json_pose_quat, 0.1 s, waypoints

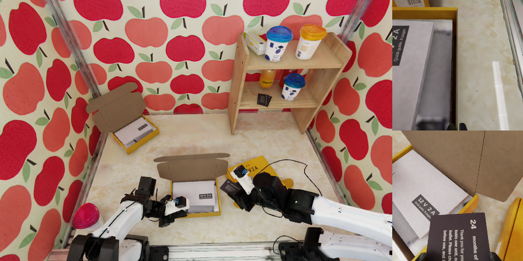R 192 -47 151, 51 59 -62, 71 -70 -8, 51. L 137 148 67, 2 -81 -59, -100 -3 0, 3. Camera -132 100 888, 64 -1 -77, -3 -100 -1
{"right": {"position": [0.192, -0.047, 0.151], "rotation": [0.200, -0.837, -0.332, -0.385], "gripper": 0.051}, "left": {"position": [0.137, 0.148, 0.067], "rotation": [0.317, 0.639, -0.621, 0.326], "gripper": 0.003}}

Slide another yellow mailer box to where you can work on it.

{"right": {"position": [0.194, 0.031, 0.101], "rotation": [0.224, -0.790, -0.416, -0.390], "gripper": 0.048}, "left": {"position": [0.131, 0.148, 0.056], "rotation": [0.310, 0.643, -0.618, 0.328], "gripper": 0.000}}
